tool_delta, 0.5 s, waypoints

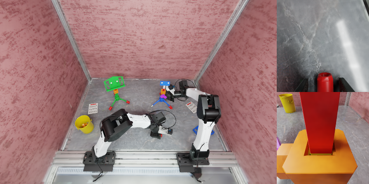R 216 724 552, -95 31 10, 10 -1 100, 20. L 184 845 275, 47 87 -14, -29 0 -96, 46. Camera 863, 2 78 63, 100 -3 0

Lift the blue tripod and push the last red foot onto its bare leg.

R500500500500500500487 L498501501500500500468
